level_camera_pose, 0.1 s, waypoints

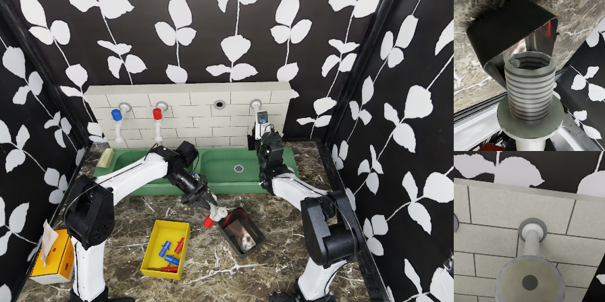R 116 594 658, -6 0 100, 99 -11 6, 20. L -47 727 415, 70 62 -34, 71 -58 40, 18. Camera 889, 0 74 67, 100 0 0
R529648414494500600599489506020 L488682354570562466571442540018

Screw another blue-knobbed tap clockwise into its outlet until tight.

R530650415494501600577564504000 L488682354570562466571441539000
